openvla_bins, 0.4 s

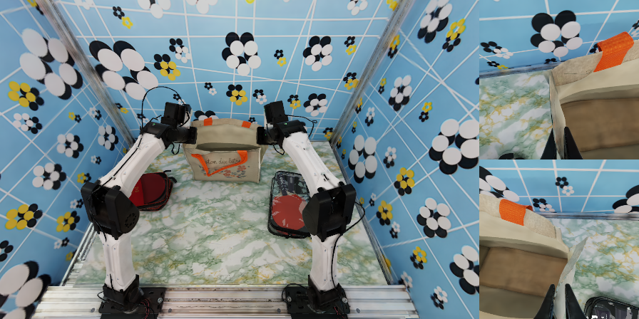R 103 -92 803, -14 -4 99, 99 1 14, 11. L -208 -104 819, 10 -10 99, 99 12 -9, 7. Camera 798, 0 -64 -77

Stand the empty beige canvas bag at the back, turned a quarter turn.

129 128 127 128 128 128 18 127 128 128 129 128 128 2
